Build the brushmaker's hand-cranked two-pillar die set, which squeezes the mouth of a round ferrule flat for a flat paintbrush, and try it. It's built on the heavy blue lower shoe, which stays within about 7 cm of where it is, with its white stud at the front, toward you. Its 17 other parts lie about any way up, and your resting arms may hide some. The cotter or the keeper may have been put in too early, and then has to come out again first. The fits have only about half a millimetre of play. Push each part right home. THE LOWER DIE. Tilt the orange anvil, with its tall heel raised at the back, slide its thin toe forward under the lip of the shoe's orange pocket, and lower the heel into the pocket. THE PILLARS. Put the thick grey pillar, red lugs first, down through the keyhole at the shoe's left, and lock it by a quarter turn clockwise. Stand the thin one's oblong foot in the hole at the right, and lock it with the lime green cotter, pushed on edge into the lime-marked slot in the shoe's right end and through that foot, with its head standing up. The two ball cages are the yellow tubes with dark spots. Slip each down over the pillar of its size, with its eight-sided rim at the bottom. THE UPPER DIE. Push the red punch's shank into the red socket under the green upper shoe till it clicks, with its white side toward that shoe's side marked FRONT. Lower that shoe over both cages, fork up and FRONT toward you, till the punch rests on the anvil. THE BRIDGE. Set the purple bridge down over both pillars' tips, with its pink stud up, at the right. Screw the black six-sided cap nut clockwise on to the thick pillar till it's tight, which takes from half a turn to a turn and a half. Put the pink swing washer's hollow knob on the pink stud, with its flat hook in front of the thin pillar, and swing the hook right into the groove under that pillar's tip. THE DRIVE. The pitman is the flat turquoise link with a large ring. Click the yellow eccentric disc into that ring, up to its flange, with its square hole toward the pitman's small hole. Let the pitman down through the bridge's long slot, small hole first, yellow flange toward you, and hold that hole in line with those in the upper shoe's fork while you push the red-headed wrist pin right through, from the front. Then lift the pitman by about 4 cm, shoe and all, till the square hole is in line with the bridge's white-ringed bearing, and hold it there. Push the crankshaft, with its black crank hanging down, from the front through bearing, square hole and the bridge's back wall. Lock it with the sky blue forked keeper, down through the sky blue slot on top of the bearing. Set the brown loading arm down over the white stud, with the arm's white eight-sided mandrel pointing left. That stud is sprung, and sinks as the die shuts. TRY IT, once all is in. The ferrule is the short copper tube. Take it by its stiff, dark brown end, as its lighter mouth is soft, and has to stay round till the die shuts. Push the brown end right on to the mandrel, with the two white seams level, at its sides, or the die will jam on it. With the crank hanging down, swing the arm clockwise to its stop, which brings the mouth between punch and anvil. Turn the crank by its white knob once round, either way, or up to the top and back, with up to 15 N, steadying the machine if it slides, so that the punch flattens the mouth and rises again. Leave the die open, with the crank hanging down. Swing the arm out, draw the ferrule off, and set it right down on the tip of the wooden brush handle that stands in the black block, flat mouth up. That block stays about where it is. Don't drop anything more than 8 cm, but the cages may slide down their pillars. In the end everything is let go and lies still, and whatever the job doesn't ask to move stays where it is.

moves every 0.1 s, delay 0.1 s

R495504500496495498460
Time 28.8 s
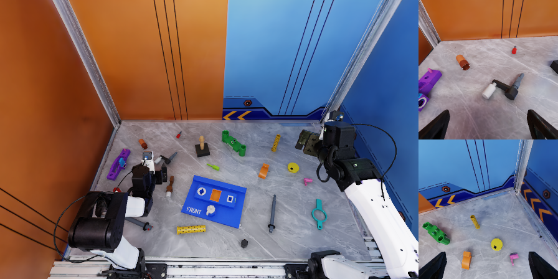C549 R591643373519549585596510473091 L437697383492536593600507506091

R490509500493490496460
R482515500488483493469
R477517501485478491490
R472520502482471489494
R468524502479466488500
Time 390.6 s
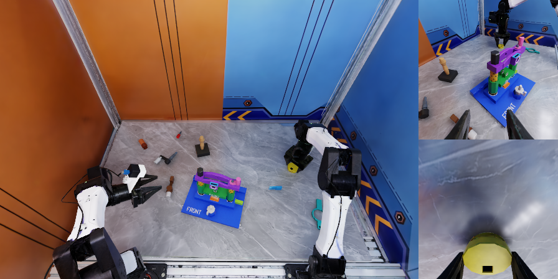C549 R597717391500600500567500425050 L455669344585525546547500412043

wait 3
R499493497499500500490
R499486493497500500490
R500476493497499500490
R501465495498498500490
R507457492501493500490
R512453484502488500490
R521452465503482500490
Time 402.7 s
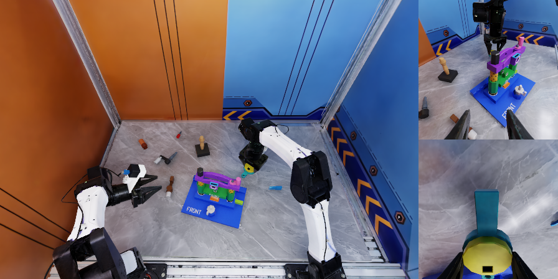C549 R544704382499600503576503435050 L455669344585525546547500412043

R479526514498507499490
R483529511498506499490
R490529504498504498490
R494526502498502498490
R497519500
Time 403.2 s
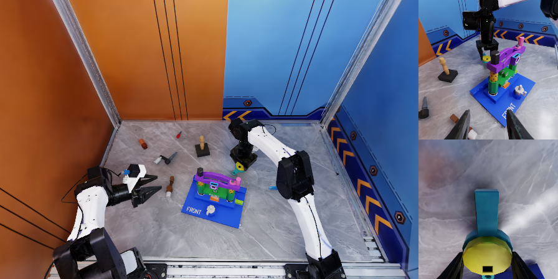C549 R536711389499600502571502430050 L455669344585525546547500412043

R498516500
R498516500
R498515499
R498514500
R498514500
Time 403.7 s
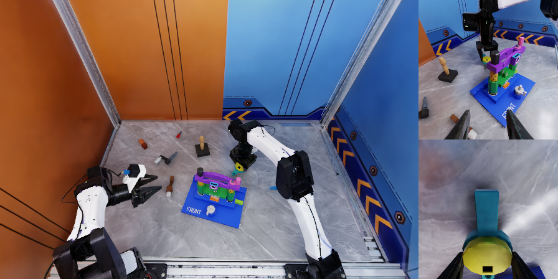C549 R535712389499600502571502429050 L455669344585525546547500412043

R498513499
R499508500
R500503500
hold
R502500501
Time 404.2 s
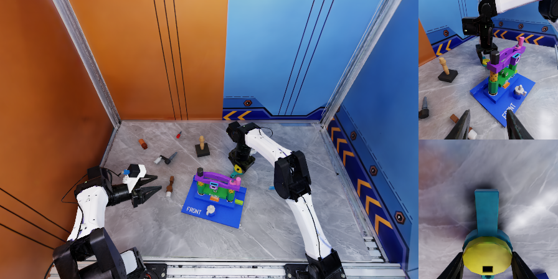C549 R534716389500600501570501429050 L455669344585525546547500412043

R502499500
R502499500
hold
hold
hold
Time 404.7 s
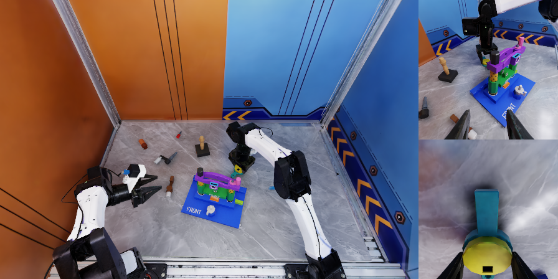C549 R535716389501600501570500429050 L455669344585525546547500412043

hold
R500499501
R499500502500501501490
R498501502
R497502503
R497502503
R497502503
R498501503
R498500503
R498500502
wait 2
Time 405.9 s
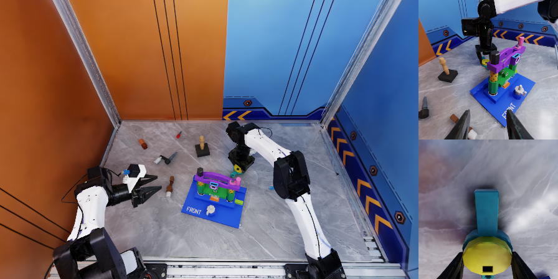C549 R534716390500600502570501428050 L455669344585525546547500412043

hold
hold
hold
hold
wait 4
R501500501500500500524 L500502500499500500500
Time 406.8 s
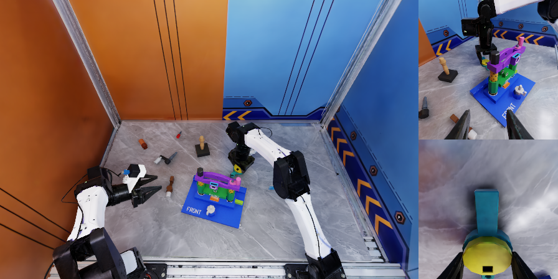C549 R534716389500600501570501428050 L455669344585525546547500412043

R501500502501500499524 L500503500498499501500
R501500501500500499522 L500503506493499504500
R502501498 L501504512488499508500
R504495495498500498500 L504500525482499514500
R505488493497500497500 L506495538479498519500
